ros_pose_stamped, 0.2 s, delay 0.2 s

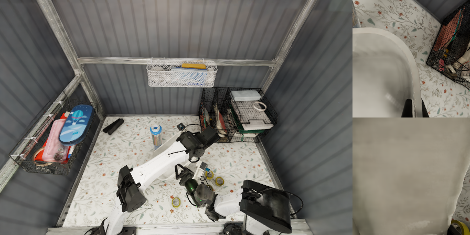R 257 -2 169, 88 47 -1, 21 -42 -88, 64. L 350 -66 236, 65 -3 -76, 40 -83 39, 4. Camera -53 37 871, 67 -3 -74, -3 -100 2
right_pose: {position: {x: 0.2567, y: -0.0019, z: 0.1694}, orientation: {x: -0.680, y: 0.210, z: -0.495, w: 0.498}}
right_gripper: {position: 0.0644}
left_pose: {position: {x: 0.3503, y: -0.0658, z: 0.2363}, orientation: {x: 0.898, y: 0.268, z: 0.330, w: 0.117}}
left_gripper: {position: 0.0036}

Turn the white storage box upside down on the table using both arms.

right_pose: {position: {x: 0.2564, y: -0.0015, z: 0.1706}, orientation: {x: -0.696, y: 0.137, z: -0.547, w: 0.445}}
right_gripper: {position: 0.0224}
left_pose: {position: {x: 0.3425, y: -0.0522, z: 0.2552}, orientation: {x: 0.865, y: 0.290, z: 0.348, w: 0.216}}
left_gripper: {position: 0.0000}
